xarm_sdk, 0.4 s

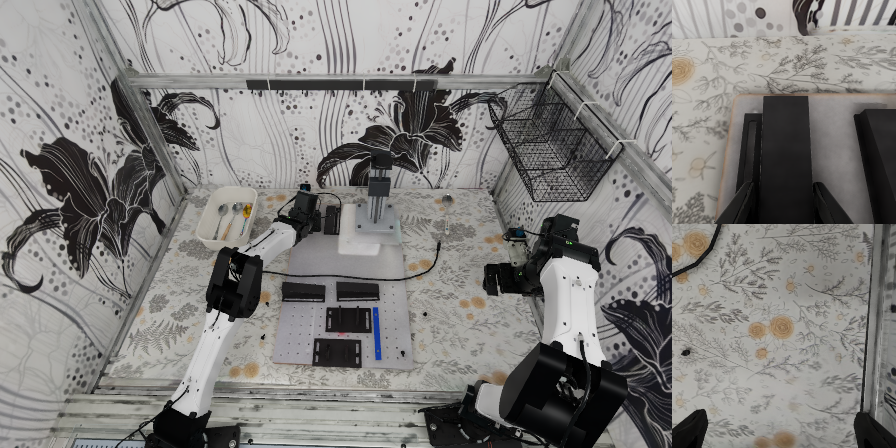R 241 -426 174, 33 -4 -94, -12 -99 0, 91. L 626 43 31, 76 -9 -65, -12 -99 -1, 38. Camera -128 -11 869, 65 -3 -76, -7 -100 -2
right.set_servo_cartesian([241.4, -426.0, 174.5, -179.9, -19.5, -7.1])
right.set_gripper_position(845)
left.set_servo_cartesian([625.5, 42.8, 31.0, -179.5, -49.5, -7.3])
left.set_gripper_position(358)

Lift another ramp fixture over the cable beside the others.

right.set_servo_cartesian([252.6, -389.6, 166.0, -179.9, -19.5, 3.0])
left.set_servo_cartesian([624.5, 43.4, 65.1, -179.7, -49.9, -7.1])
left.set_gripper_position(356)
